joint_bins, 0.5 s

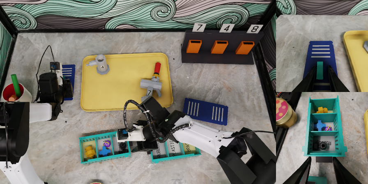R joints 44 103 56 -22 -33 -50, 205 16 47, -14 60 -79, 98 18 -4, 56. L joints 1 115 48 29 -2 -2, 472 309 16, 79 3 -62, 4 -100 0, 35. Camera 3 2 901, 43 -1 -90, 0 -100 0

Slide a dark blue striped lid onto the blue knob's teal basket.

128 127 127 128 128 128 149 128 129 128 129 128 128 99
